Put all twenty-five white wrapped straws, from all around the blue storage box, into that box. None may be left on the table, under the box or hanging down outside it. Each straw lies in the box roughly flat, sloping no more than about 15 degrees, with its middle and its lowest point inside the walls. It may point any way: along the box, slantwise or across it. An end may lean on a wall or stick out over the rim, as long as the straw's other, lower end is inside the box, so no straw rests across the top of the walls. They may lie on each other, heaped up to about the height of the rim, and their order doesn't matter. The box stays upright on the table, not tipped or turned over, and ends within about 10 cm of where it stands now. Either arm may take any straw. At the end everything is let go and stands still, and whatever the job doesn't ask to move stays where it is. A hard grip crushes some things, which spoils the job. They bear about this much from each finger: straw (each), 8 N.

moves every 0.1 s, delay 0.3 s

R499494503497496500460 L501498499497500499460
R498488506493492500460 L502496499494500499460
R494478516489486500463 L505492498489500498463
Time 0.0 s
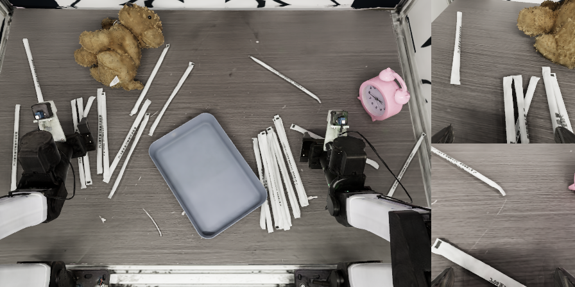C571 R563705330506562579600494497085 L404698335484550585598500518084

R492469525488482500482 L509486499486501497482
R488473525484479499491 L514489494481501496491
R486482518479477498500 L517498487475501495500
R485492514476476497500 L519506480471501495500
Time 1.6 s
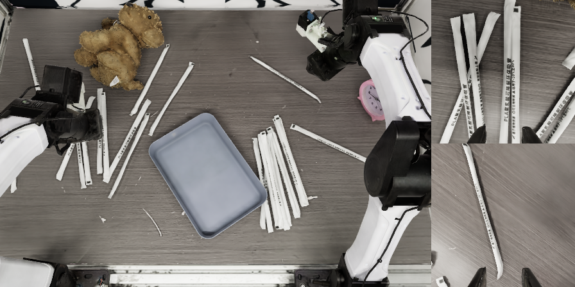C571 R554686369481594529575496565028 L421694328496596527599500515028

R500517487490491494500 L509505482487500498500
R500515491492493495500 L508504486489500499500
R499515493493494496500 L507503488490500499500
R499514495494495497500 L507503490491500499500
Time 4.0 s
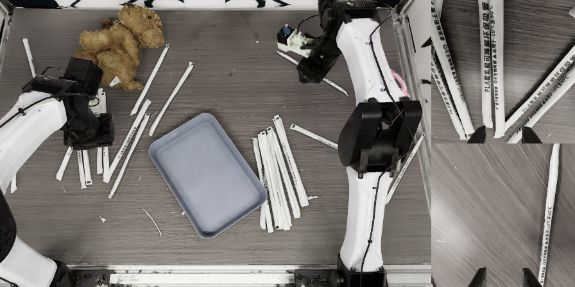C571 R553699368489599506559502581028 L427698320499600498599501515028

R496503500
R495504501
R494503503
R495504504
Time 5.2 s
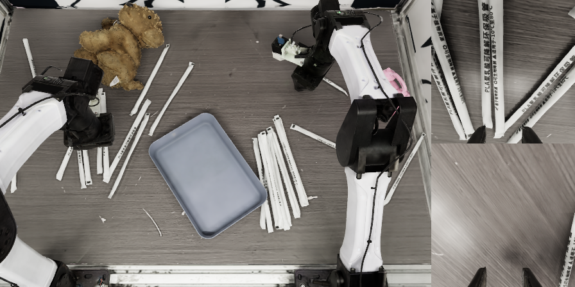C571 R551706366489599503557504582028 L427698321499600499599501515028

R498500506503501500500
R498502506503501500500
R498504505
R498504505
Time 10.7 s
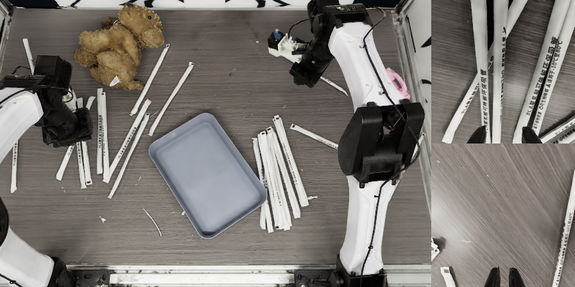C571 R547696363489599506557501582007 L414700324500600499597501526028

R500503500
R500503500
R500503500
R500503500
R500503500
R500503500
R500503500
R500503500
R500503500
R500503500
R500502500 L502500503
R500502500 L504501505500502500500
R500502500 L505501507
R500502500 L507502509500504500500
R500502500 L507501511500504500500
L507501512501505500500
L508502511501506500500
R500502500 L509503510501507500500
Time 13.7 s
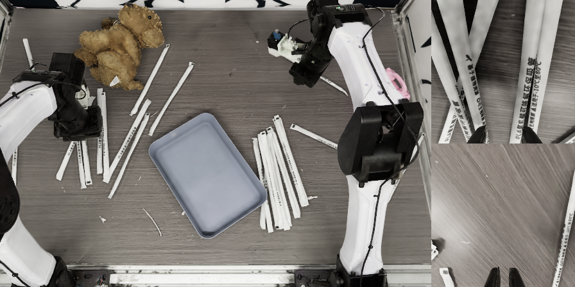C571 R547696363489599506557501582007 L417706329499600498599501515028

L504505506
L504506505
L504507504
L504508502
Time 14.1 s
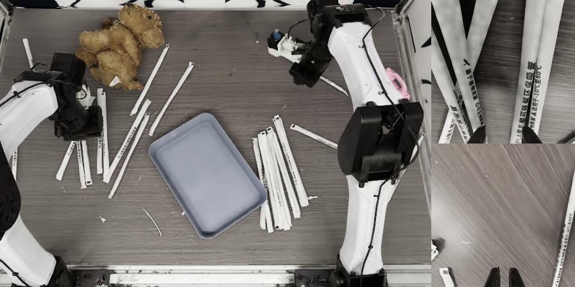C571 R547696363489599506557501582007 L417707329499600498599501515028

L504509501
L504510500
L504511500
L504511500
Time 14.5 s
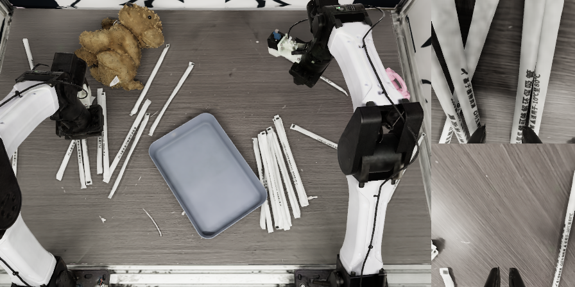C571 R547696363489599506557501582006 L417708330500600499599501515028

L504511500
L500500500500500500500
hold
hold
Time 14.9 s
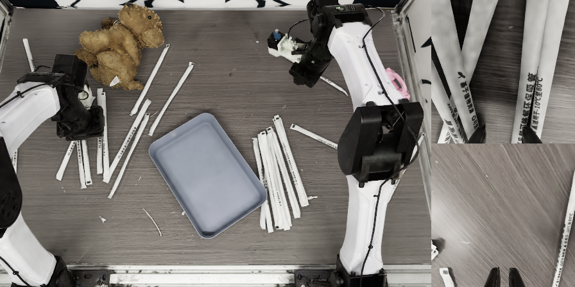C571 R547696363489599506557501582006 L417709330500600499599501515028

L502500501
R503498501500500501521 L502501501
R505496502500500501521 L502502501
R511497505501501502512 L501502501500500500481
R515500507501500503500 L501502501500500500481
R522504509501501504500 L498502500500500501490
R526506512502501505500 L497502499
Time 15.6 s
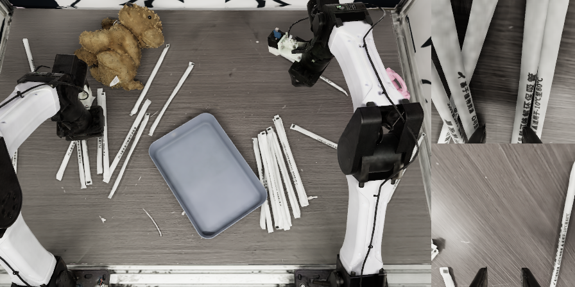C571 R547695364489599507557500582027 L418709330501600500599499515018

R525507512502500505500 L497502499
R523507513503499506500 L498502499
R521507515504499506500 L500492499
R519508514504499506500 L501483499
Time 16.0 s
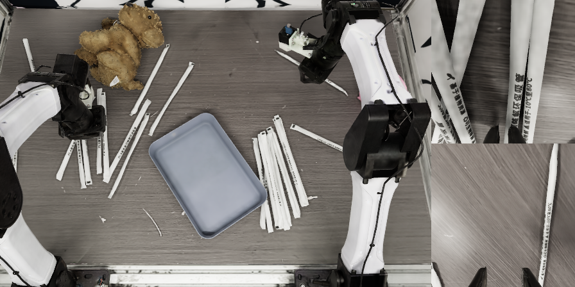C571 R554696366487599508559501581027 L419709331502600500599498514006

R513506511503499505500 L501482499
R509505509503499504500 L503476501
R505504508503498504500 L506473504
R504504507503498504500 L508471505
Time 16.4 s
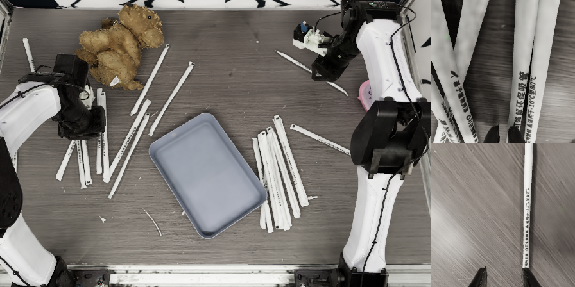C571 R562699370483598510560503580027 L418708330500600498599500514006

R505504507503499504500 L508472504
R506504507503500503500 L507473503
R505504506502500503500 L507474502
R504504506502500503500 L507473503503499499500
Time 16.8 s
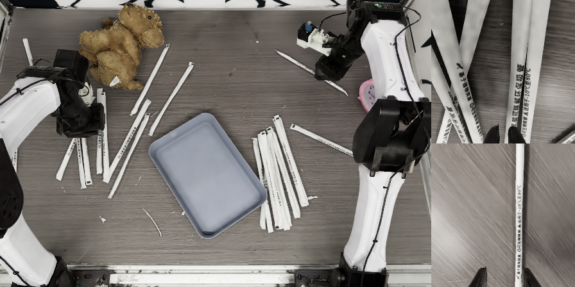C571 R563700371480597511559503581027 L419705330499600497599501514006

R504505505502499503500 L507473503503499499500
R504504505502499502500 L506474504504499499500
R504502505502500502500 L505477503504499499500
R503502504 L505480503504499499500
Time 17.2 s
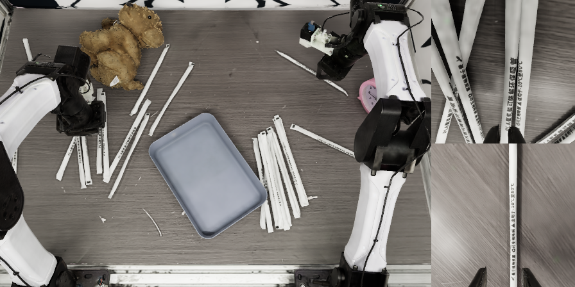C571 R564701372479597511559503581027 L420702330499600496599501514006

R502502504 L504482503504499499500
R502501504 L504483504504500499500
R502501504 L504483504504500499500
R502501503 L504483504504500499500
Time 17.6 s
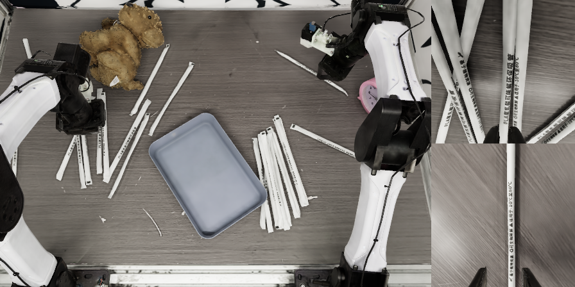C571 R565701372479597512559503581027 L420701330499600496599502514006

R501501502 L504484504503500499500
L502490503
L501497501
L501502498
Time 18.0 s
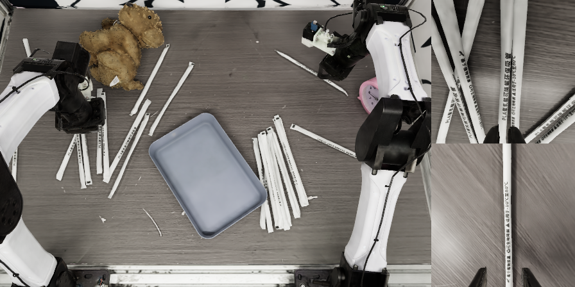C571 R566701373478597513559503581027 L421698330499600498599501514006

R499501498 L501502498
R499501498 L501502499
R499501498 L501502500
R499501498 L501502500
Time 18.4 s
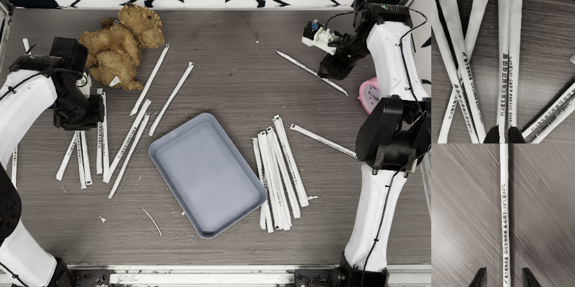C571 R566701373478596514559502581027 L421696331499600500599501514006

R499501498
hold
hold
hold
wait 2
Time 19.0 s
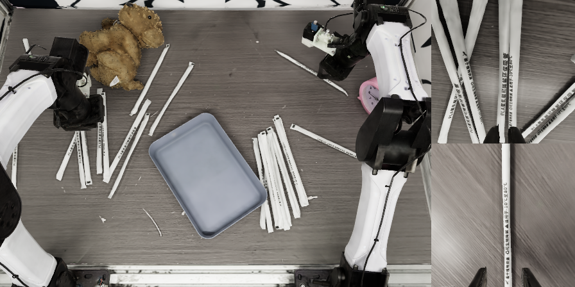C571 R565702373478597513559503581027 L421696331499600500599501514006

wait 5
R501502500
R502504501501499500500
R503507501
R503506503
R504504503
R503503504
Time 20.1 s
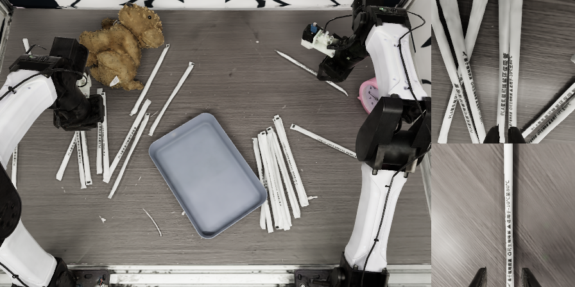C571 R565703372478597512559504581027 L421696331499600500599501514006

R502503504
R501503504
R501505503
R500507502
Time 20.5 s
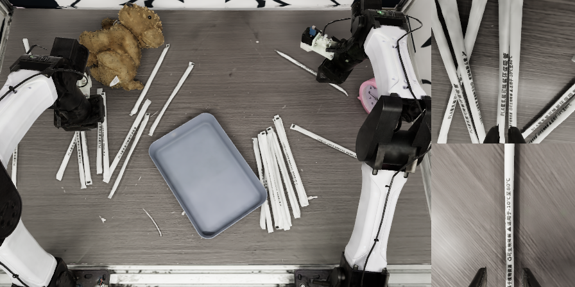C571 R566706372478597512558503581027 L421696331499600499599501514006

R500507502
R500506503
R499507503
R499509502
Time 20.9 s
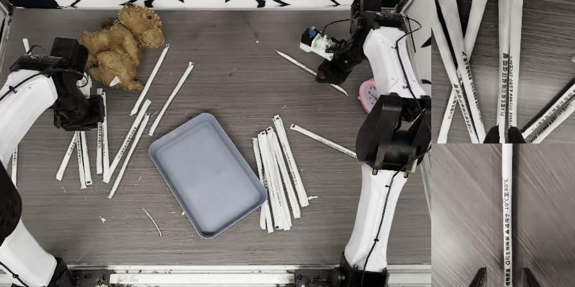C571 R566707373478597513558503581028 L421696331499600499599501514006

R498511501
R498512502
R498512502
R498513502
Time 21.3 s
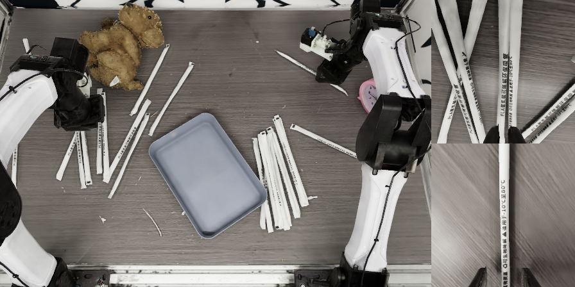C571 R566708373478596514558502581028 L421696331499600499599501514006

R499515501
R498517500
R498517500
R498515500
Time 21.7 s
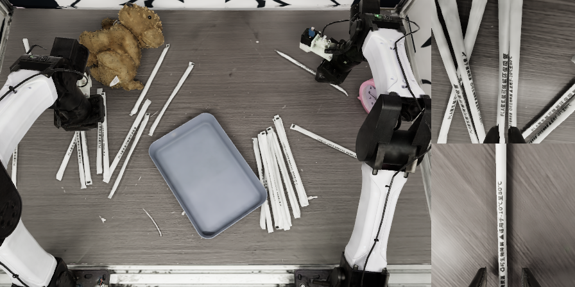C571 R566709374478596515558501581028 L421696331499600499599501514006

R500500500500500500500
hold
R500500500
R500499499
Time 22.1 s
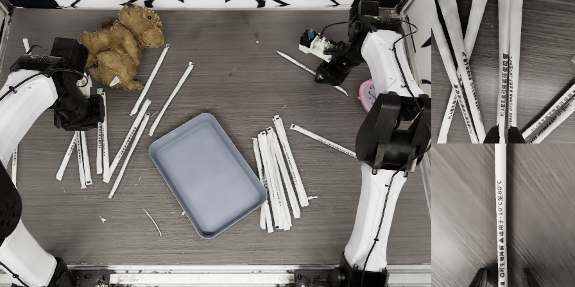C571 R566710374478596515558501581028 L421696331499600499599501514006

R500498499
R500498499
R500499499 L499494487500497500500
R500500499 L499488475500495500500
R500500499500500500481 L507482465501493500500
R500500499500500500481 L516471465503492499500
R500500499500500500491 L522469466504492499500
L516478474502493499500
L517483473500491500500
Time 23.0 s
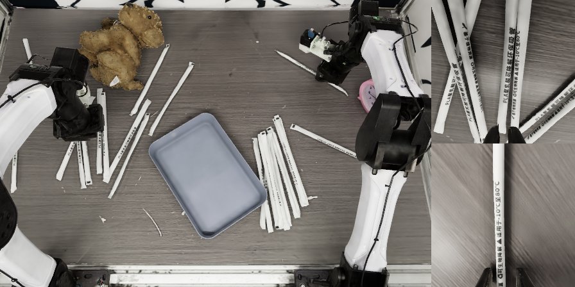C571 R566710374478596515558501581008 L423694322499600498598501518006

L521485472499490500500
L529482467499490500500
L521483474500491500500
L521484476500490500500
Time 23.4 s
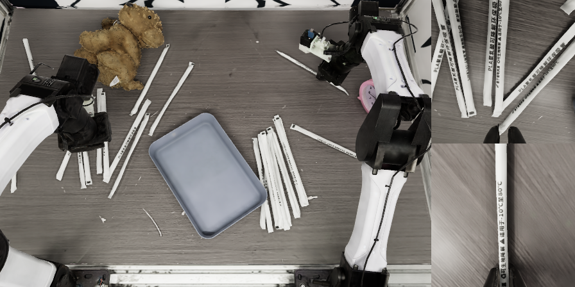C571 R566710374478596516558500581008 L430690315499600499597501523006

L523487475499489500500
L529487471499488500500
L522488476500490500500
R500496499 L522489478500489500500
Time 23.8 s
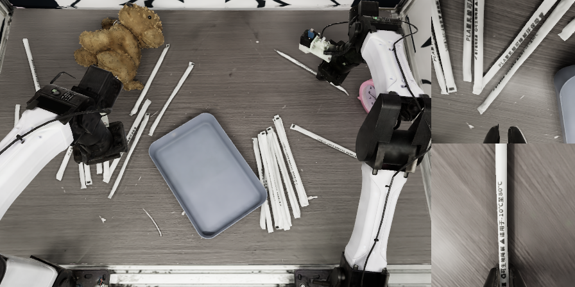C571 R566710374478596516558500581008 L438686309500600500596500527006

R500493498 L525491479500488500500
R499490498 L531491477500488500500
R499490498 L525491482501490499500
R498484496 L525494487501489499500
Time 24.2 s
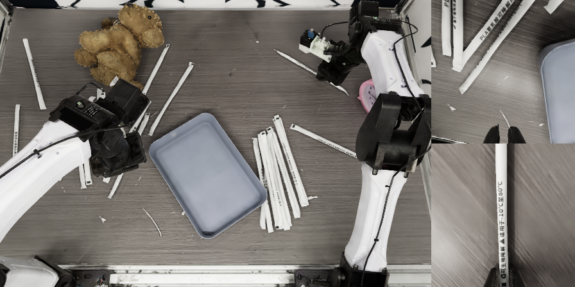C571 R566710374478596516558500581008 L448685303499600499595501533006

R497478494 L528498489501488499500
R495472493 L536501488501488499500
R496472496 L530501491500491500500
R494467497 L529507496501489499500
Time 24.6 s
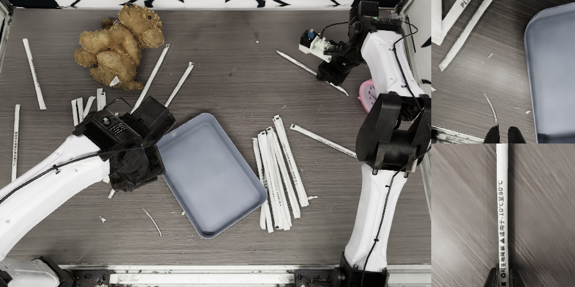C571 R566710373477596514558502581008 L459685296499600499592501540006

R492465495 L530512500501488499500
R491463492 L535517499501488499500
R493468494 L529512500501491498500
R495475498 L525515504502491498500
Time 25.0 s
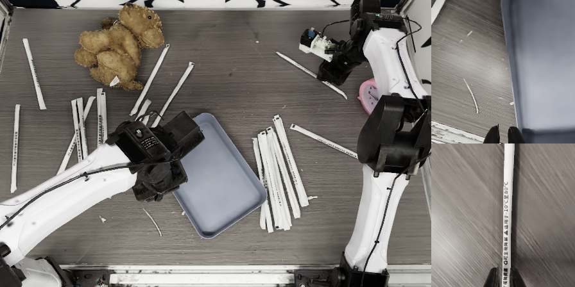C571 R565705371478597514558502582008 L468687292498600498590503544006

R498483500 L523520509502491497500
R499488501 L524524510502492498500
R499489502 L522527511502494498500
R499488502 L519526512502496497500
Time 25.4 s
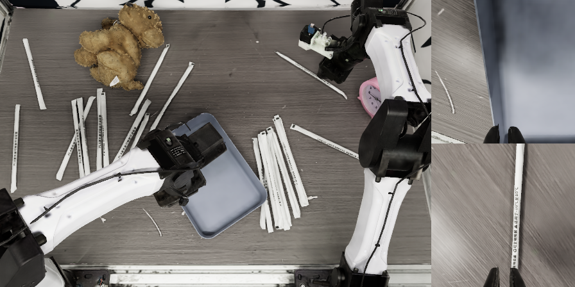C571 R563699369478596514557502582008 L477695292498600498586503552006

R499489502 L515517513502497497500
R499489503 L511511511502498497500
R499490503 L507504508502498498521
R499494503 L505500506502498498521
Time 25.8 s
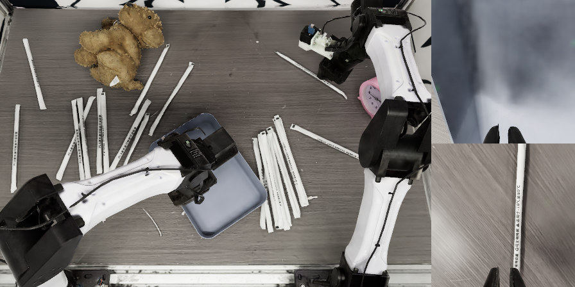C571 R563699369478597513558502581008 L481704293497600498584504554006

R500498502 L499485506501500499512
R500499502 L494472507500503499500
L483463511500505500500
L473459514500507500500
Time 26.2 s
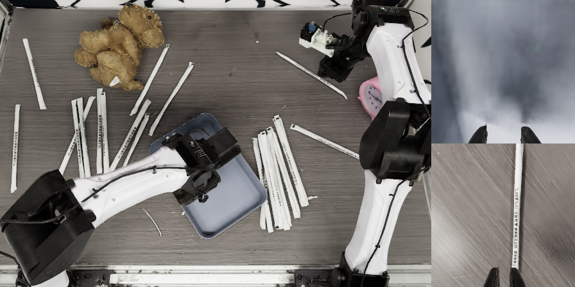C571 R563697369478596515558501581008 L483707295499600499584501555026

L463457516500508500500
L471465511500507500500
L470471511500508500500
L466476513500509500500
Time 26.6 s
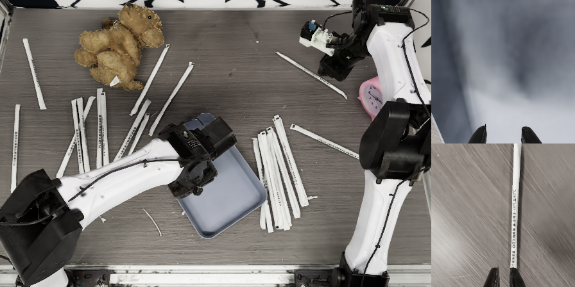C571 R563696370478596516558500581008 L480701298499600499586502551027

L459476516501510500500
L465478513501508499500
L465483511501509500500
L462488511500510501500
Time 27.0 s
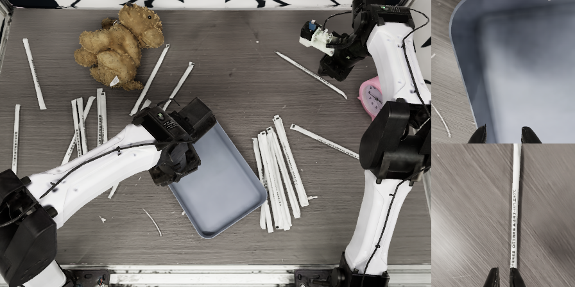C571 R563696370478596516558500581008 L470694305499600499589501546027

L456490513499511501500
L463490510500509501500
L464490510500509500500
L464492510500511500500
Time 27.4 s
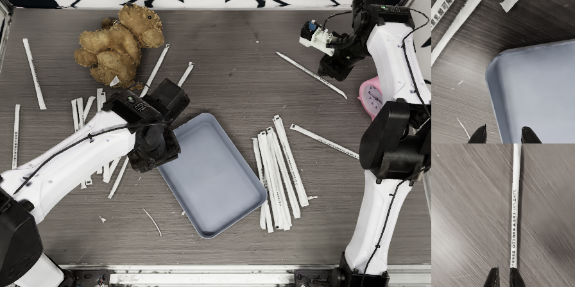C571 R563696370478596516558500581008 L459692311500600499591501540027

L458493514500511500500
L465493510501508500500
L466497510501509500500
L466500511501511500500
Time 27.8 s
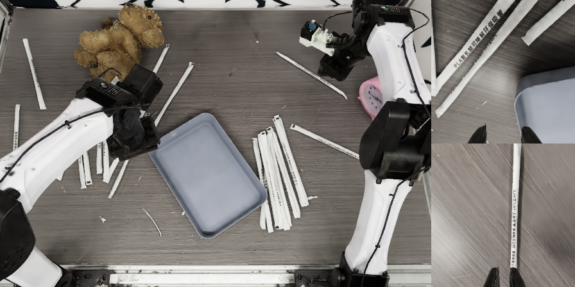C571 R563696370478596516558500581008 L450691315500600498594501535027

L463501515501511500500
L468501514501509500500
L475506511501508500500
L482510509501508500500
